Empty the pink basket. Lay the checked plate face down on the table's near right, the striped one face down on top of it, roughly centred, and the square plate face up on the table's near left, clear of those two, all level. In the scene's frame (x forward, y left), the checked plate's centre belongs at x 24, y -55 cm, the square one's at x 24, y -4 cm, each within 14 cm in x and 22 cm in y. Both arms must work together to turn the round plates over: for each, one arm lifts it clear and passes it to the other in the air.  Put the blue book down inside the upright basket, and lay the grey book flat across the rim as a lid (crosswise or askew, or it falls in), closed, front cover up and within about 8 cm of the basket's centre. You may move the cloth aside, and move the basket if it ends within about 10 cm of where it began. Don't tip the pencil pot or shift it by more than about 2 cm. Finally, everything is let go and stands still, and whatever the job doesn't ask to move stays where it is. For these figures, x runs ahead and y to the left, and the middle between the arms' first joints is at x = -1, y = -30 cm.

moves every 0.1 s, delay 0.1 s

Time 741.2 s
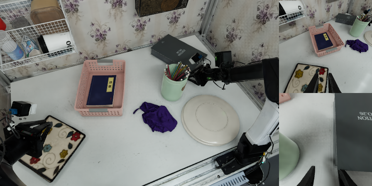C556 R565687405439564547563502578040 L435630309528550582595498469014

R496504501
R496504501
R496504501
R496504501
R497503501
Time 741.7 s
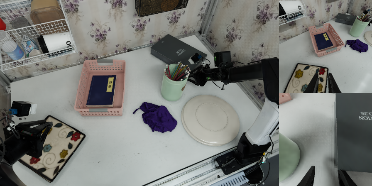C556 R565688405439564547562502578040 L435630309528550582595498469014

R498502501
hold
hold
hold
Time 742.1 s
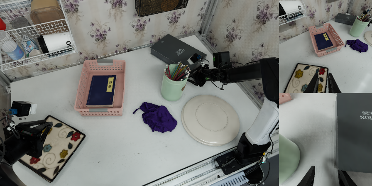C556 R564688405439563547562503578040 L435630309528550582595498469014

hold
R510495498
R519489496
R529487502
R535483507501500501500
R536483518503500502495
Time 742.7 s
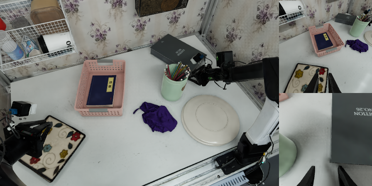C556 R569688406440564548564503577040 L435630309528550582595498469014

R536488522502499503495
R536495526501499503494
R536503525499499504500
R535505523498499504500
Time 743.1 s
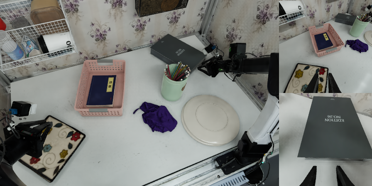C556 R583682418442560555568499573034 L435630309528550582595498469014

R534503523499498504500
R531501521499498504495
R527501517499498504495
R518503509498498504500
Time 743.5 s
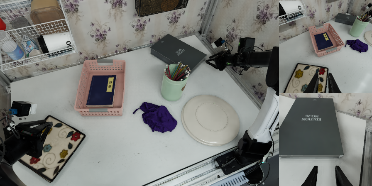C556 R595683430442557558570499571030 L435630309528550582595498469014

R512504503497497504500
R504504497497497504500
R500504494497497503500
R499504491497497503500
